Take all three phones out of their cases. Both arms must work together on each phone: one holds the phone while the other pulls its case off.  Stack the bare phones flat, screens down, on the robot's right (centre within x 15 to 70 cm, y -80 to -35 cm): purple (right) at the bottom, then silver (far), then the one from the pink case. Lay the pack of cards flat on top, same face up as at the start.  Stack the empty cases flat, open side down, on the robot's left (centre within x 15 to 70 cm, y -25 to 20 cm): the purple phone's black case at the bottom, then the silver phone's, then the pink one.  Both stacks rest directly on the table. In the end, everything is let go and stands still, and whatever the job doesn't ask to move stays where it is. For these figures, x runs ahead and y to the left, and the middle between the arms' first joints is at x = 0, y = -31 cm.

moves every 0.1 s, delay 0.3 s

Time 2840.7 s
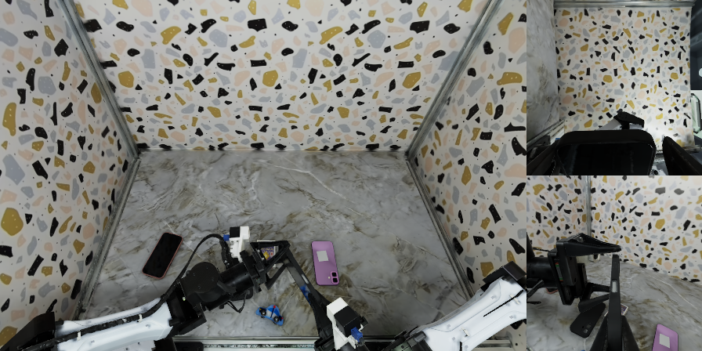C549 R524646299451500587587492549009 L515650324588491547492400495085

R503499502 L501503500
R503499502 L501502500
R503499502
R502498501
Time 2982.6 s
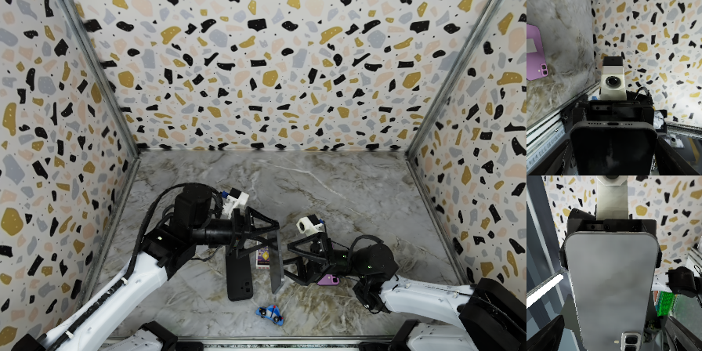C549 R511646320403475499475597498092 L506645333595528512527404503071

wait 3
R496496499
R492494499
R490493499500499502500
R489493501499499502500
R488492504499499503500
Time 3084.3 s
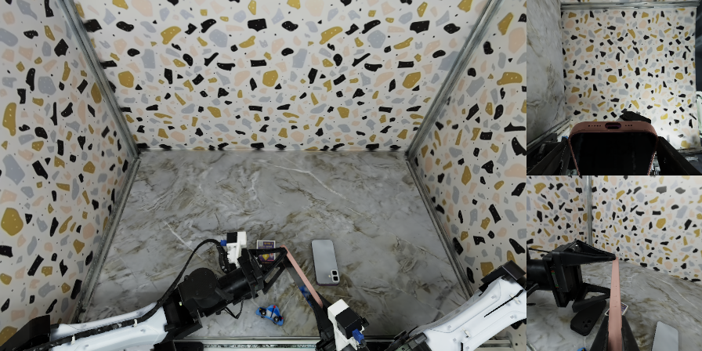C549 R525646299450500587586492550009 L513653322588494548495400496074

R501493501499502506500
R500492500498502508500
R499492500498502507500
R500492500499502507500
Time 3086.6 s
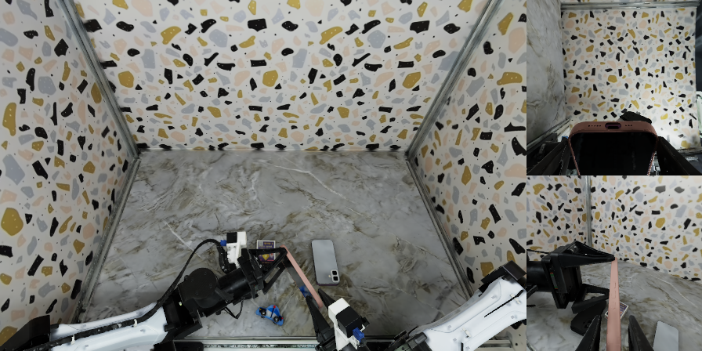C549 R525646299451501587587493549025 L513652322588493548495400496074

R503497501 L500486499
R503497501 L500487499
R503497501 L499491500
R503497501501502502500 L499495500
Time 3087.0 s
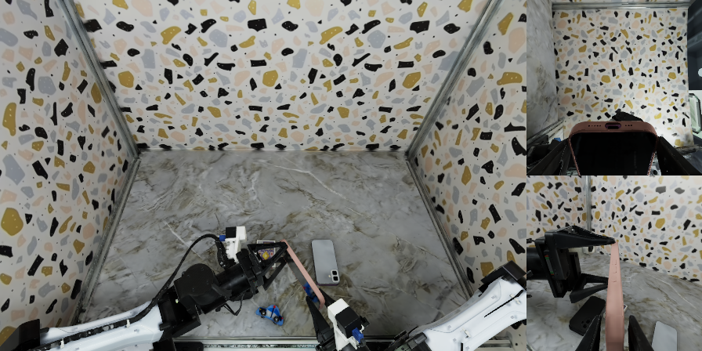C549 R525646299451501587587491549025 L513645322587491548493400494074

R503497501
R502496501
R502496501 L499498499
R503497501 L499498499
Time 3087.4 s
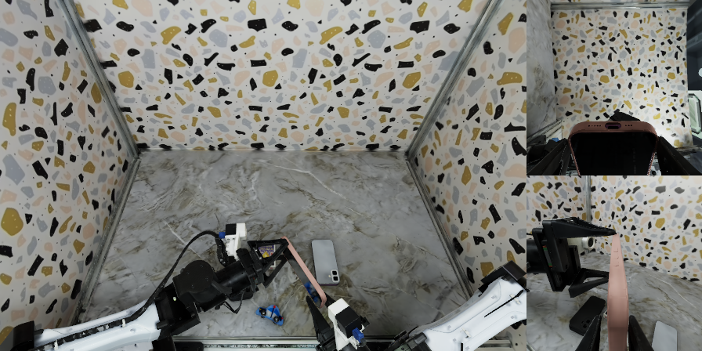C549 R525646299451501587587492549025 L513643322587492548493400495074

R503497501 L499497499
R503497502502502500500 L499497500
R503497502502502500500 L499498500
R503497501
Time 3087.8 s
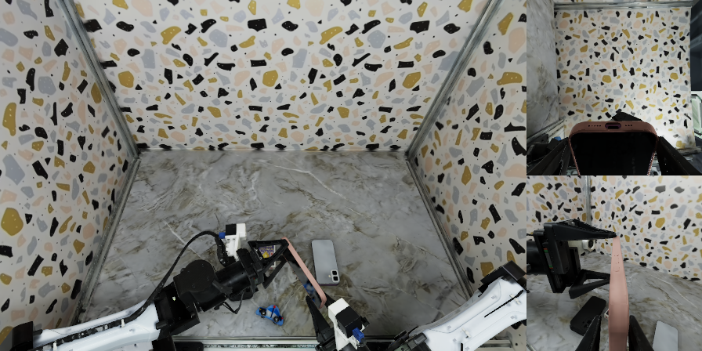C549 R525646299451501587587492549025 L513643322588493548495400495074

R502497501
R502497501
R502497501502502501500
R503497501
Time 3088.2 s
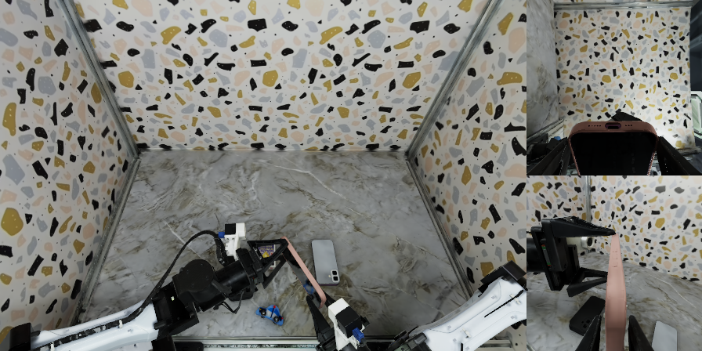C549 R525646299451501587587492549025 L513643322588493548495400496074

R503497502
R503497502502502501475
R503497502502502501475
R503497501502502501490
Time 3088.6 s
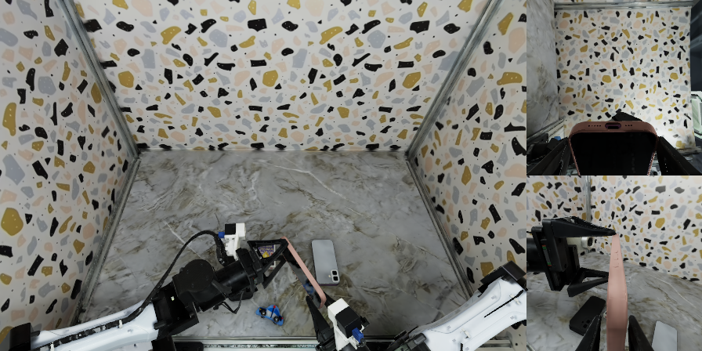C549 R525646299451501587587492549025 L513643322588494548495400496074

R503497501502502501491
R503497502502502501491
R503497502
R503497502
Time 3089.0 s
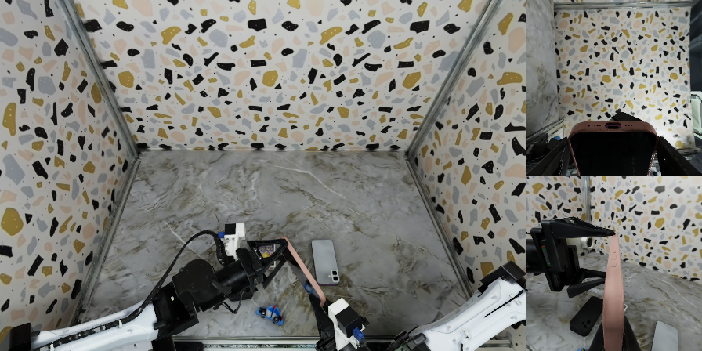C549 R525646299451500587587493549010 L513643322588493548495400496074

R503498501
R503498502
R503498502
R503498502
R503498502
R503498502
R503498502
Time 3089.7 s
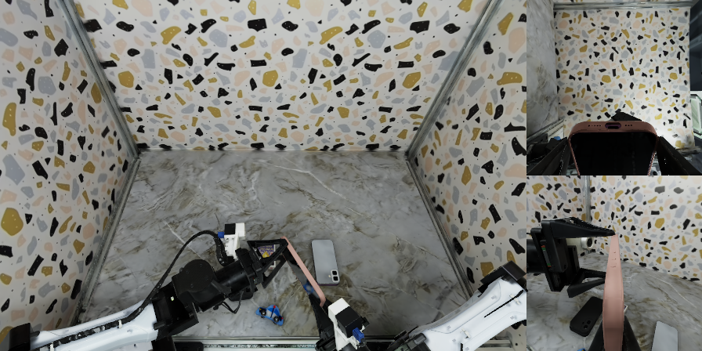C549 R525646299451500587587492549010 L513643322588493548495400495074

R503498501
R503498501
R503498502
R503498502
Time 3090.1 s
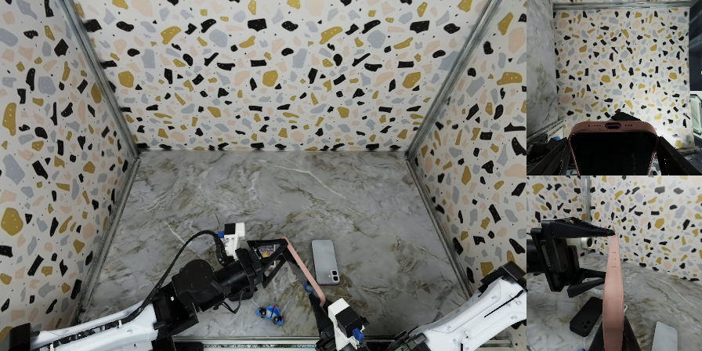C549 R525646299451500587587492549010 L513642322588493548495400495074

R503498502 L507499504500503500490
R503498501 L513497508500505500490
R502498501 L511495507500505499490
R501498500 L512494507500505498490
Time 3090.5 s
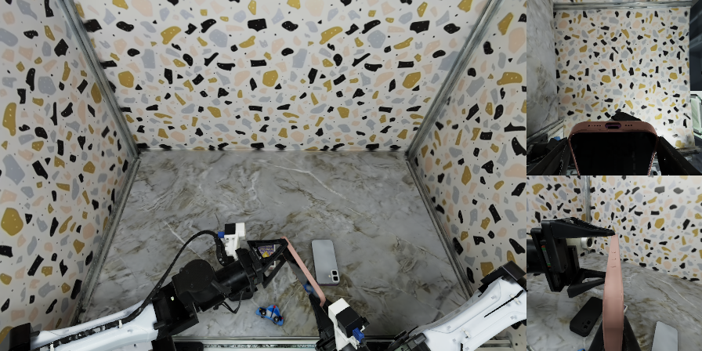C549 R525646299451500587587492549010 L513643322588493548495400495074

R497500498 L512498506499504498490
R496501497 L513500507498504498490
R495501495498497500491 L510497506498503498490
R494502493498496500491 L510497505498503498490
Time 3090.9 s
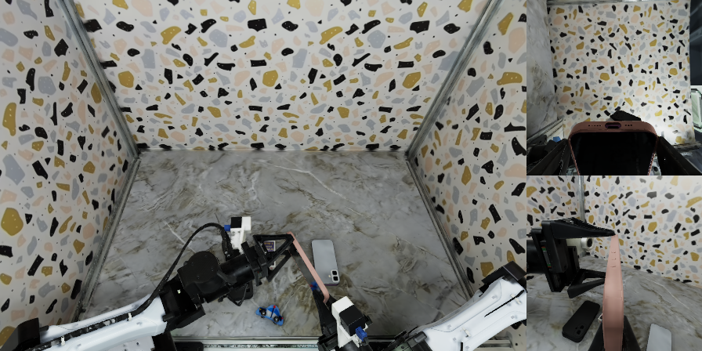C549 R527645301455497589589491545010 L516641324589492544495400493074

R492503492498496501491 L510498504498503498490
R491503491498496501491 L511498505498503498490
R490503491497496501491 L512498505498504498490
R490502490497495502491 L513498505498504498490
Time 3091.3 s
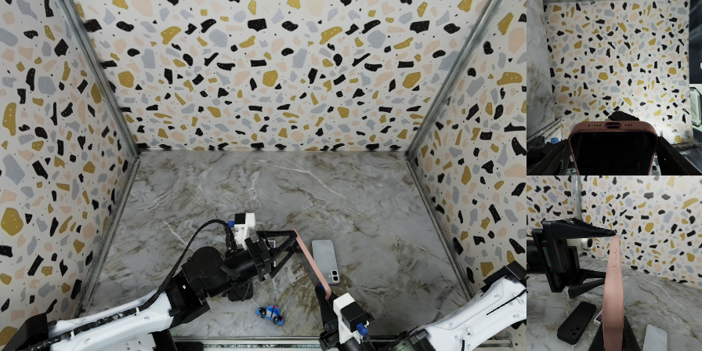C549 R528644302456497590590490543010 L518640326590491543493401492074

R489503488497495502491 L511498504498503499490
R488503487497494502491 L508498503498502499490
R487503486497494503491 L506499502
R487503486497494503491 L506499501
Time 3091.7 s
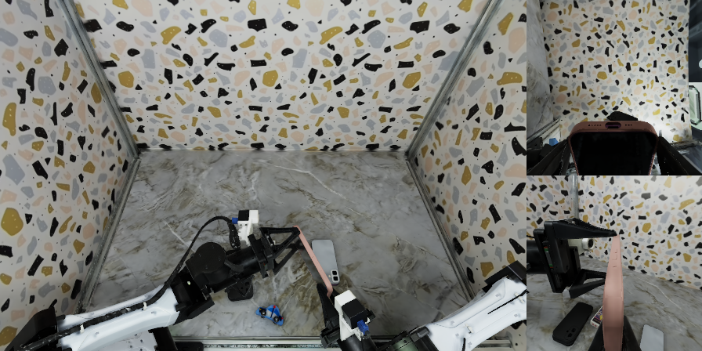C549 R530644304458497591590489542010 L520640328591490541492401492074

R487503486497494503491 L506499501
R487503486497494503491 L506499501
R487503486497494503491 L506499501
R487503486497494503491 L506499501
R487503486497494503491 L506499502
R487503486497494503491 L506499501
R487503486497494503491 L506499501
R487503486497494503491 L506499501
R487503486497494503491 L506499501
R487503486497494503491 L506499501
R487503486497494503491 L508499503498502499490
R488503486497494503491 L511498504498503499490
R488503486496494503491 L513498506499504499490
R487504486496494503491 L514498507499504499490
R486504485496493503490 L512498505499503499490
R485504483496493503490 L510499502
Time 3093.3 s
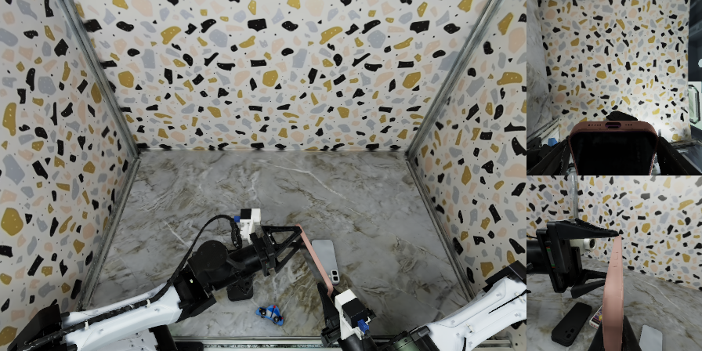C549 R530644304458497591590489541011 L521640328591490540492401493074

R484504482496492503490 L509498501
R484504482496492503490 L509499501
R484504482496492503490 L508499501
R484504482496492504490 L508499501
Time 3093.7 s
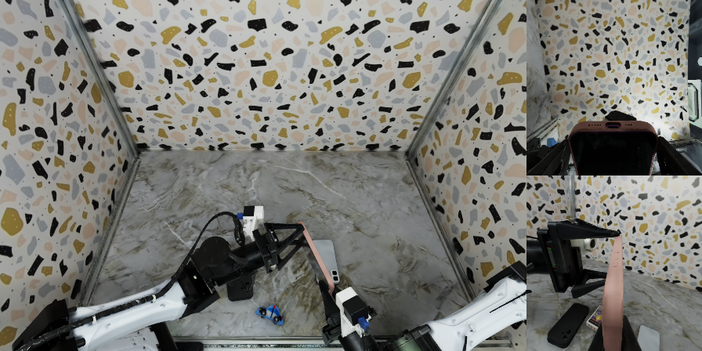C549 R531644305460497591591488540011 L522640330592489538491401492074

R484504481496492504490 L508499501
R484504482496492503490 L508499501
R484504482496492504490 L508499501
R484504482496492504490 L508499501
R484504482496492504490 L508499501
R484504482496492504490 L508499501
R484504482496492504490 L508498501
R484504482496492503490 L508499501
R484504482496492504490 L511498502
R484504482496492504490 L513498504499503499490
R484504481496492504490 L516498505499504499490
R483505481496492504490 L517498505499504499490
R482505480496491504490 L516498503499504499490
R482505480496491504490 L514498502499503499490
R482504479496491504490 L511498501
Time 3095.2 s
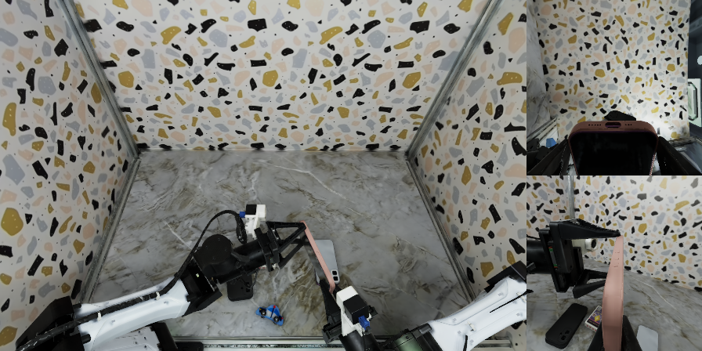C549 R531644306460497592591488539011 L523640330592488537491401492074

R481504479495491505490 L510497501
R481504479495491505490 L510497501
R481504479495491505490 L510498501
R481504479495491505490 L510498501
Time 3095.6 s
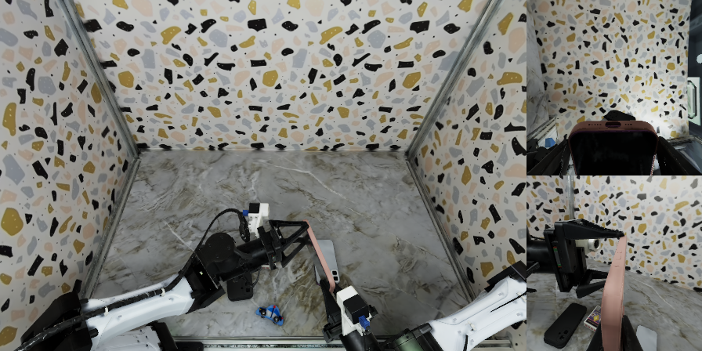C549 R531644306460497592591487539012 L525640331593488536490401492074

R481504479495491505490 L510498501
R481504479495491505490 L509497501
R481504479495491505490 L509498500
R481504479495491505490 L509498500
R481504479495491505490 L510498501
R481504479495491505490 L510499501
R481504479495491505490 L510498501
R481504479495491505490 L509498500
R481504479495491505490 L499499495498500501490
R481504479495491505490 L489500489497497502490
R481504479495491505490 L491504490497498503490
R483505481496492504490 L486506487497496502490
R486505485497493502490 L484507488497495500490
R488504487497494501490 L482507487498495500490
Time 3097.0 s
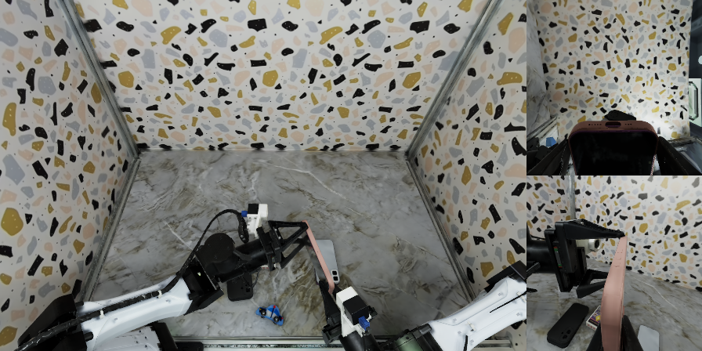C549 R530644305459497591591489541012 L523640330592490537492401493074

R491503490498495501490 L487506491498496500490
R494503494498496500490 L489505494498496500490
R497502497 L489505495498496499490
R497502498 L488506494498497499490
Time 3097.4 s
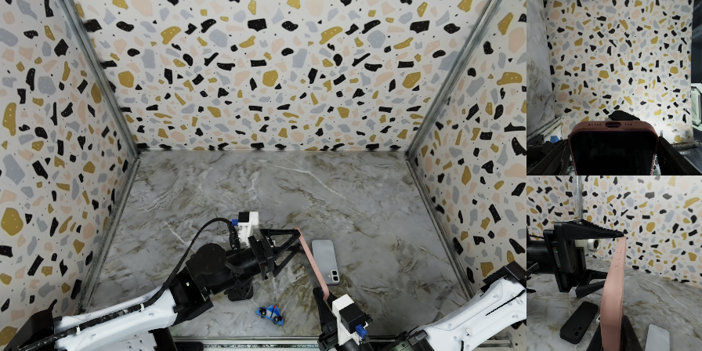C549 R527645301455497589589492544012 L519641326591492542494400494074

R498503499 L488506495498497499490
R498503499 L489506495498497500490
R498503500 L489507495498497500490
R499503501 L489507494498497500490
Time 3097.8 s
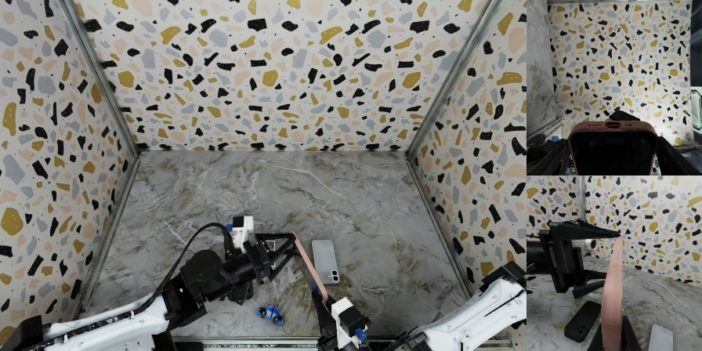C549 R526645300454497589589492546011 L517641324589493544494400494074

R499503502 L491507496499497500490
R500503502 L493507498
R501503502 L495506499
R501503502 L496506499
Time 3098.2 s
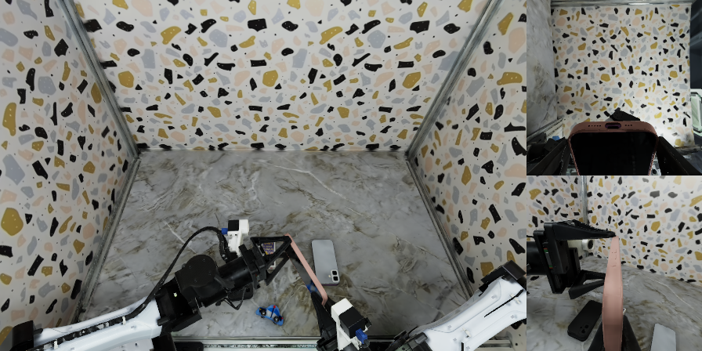C549 R526645299453498588588493547011 L514641323588493547495400495074

R501503502 L496506498
R500502501 L496505498
L497504499
R501500501 L498502500
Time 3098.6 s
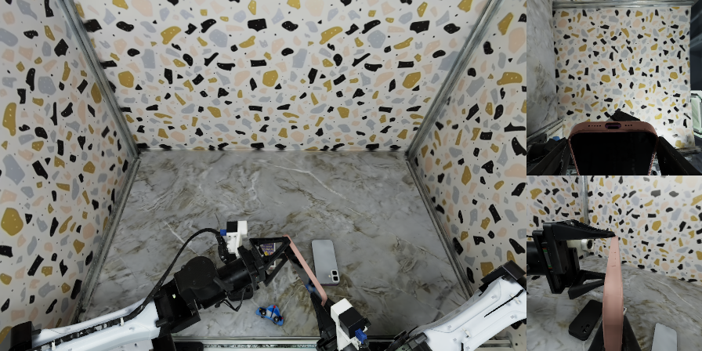C549 R526645299452498588588494547010 L514642322588494547495400496074

R502500502
R502499502
R502499502
R502499502
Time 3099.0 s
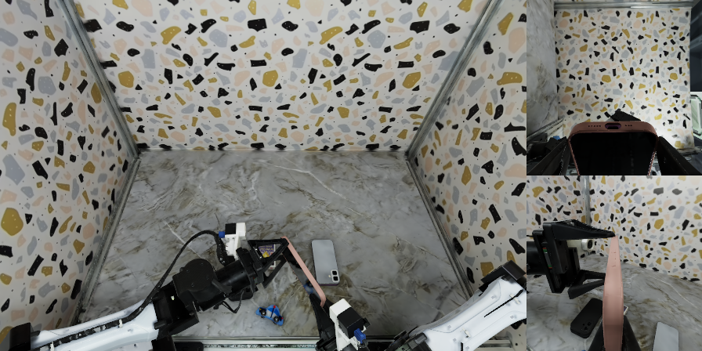C549 R525646299451499587587494549010 L513643322588494548495400496074

R502499502
R502499501
R502499501
R502499501
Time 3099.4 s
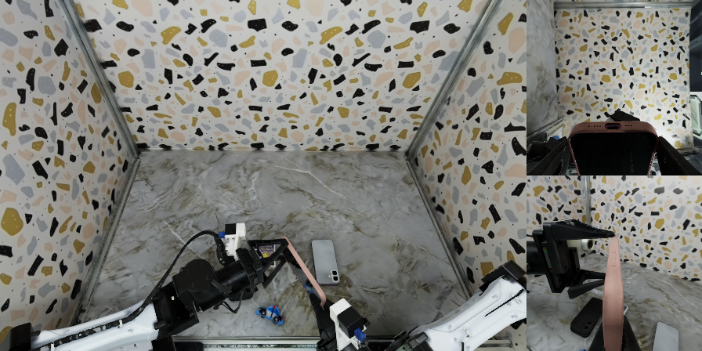C549 R525646299451500587587493549010 L513643322588493548494400497074

R502499501502502500517
R502499501502502500517
R501499501501502500513
R500496500500502503500 L501502500
R500495500499501504500 L501503501
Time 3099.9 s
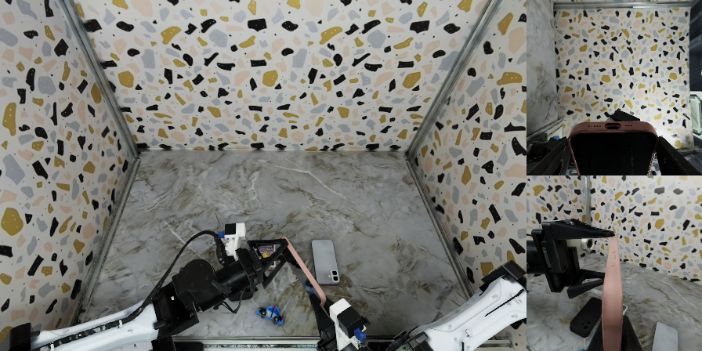C549 R526646299451500587587491549019 L513642322588493548494400495074

R500495500499501504500 L501503501
R500495500499501504500 L502503500
R500495500499501504500 L502503500
R500495500500501503500 L501503500
R500496500500501503500 L501502501
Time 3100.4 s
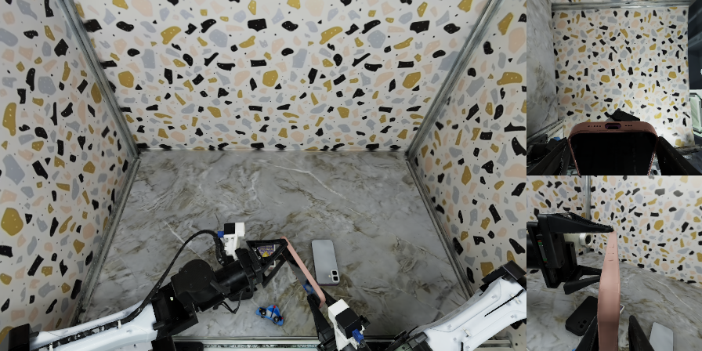C549 R526647300451500587587489549025 L513642322588492548495400494074

R500496500
R500496500
R501497500
R501497501
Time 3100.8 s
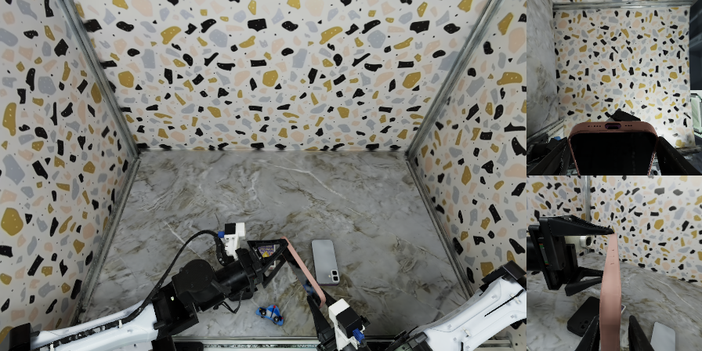C549 R526646299451500587587491549025 L513643322588493548495400495074

R502498501
R502498501
R502499501
R503499501
